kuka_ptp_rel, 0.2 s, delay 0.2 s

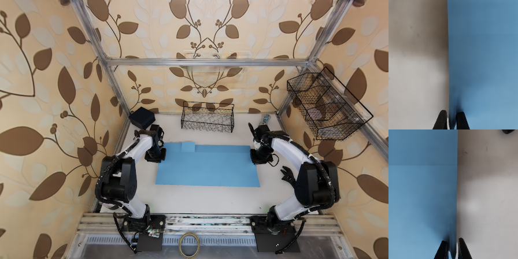R joints 6 92 66 -61 0 9, 281 -268 93, 5 2 -100, -3 -100 -2, 8. L joints -8 94 66 -59 1 -6, 293 263 83, 5 -2 -100, -3 -100 1, 8. Camera -134 60 880, 63 1 -77, 1 -100 0

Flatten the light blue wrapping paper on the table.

R: PTP_REL {A1 0.74, A2 -3.90, A3 -4.96, A4 1.46, A5 0.12, A6 0.22}
R: GRIP(0.0)
L: PTP_REL {A1 -0.76, A2 -4.97, A3 -5.94, A4 1.34, A5 -0.17, A6 -1.31}
L: GRIP(0.0)
